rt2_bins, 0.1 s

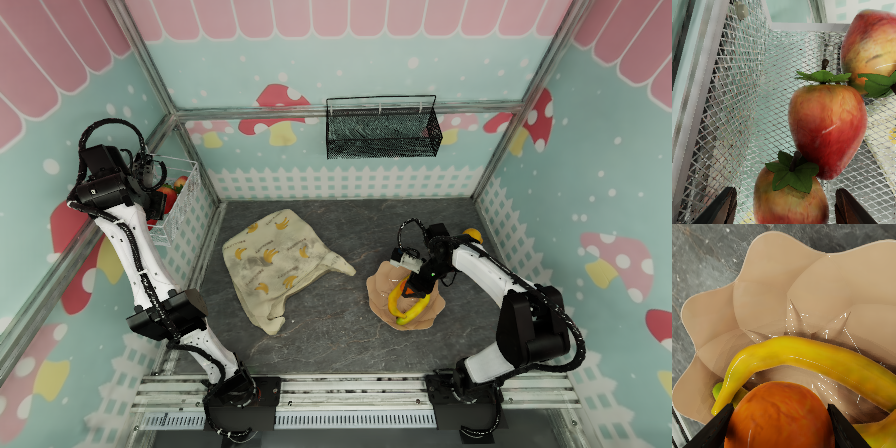R 263 -181 108, -1 43 -91, 83 -50 -24, 57. L 366 534 384, 55 39 -74, 11 -91 -39, 62. Camera -128 43 903, 63 0 -77, -1 -100 -1

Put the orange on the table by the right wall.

0 128 115 131 123 127 125 113 124 117 133 124 122 127 84
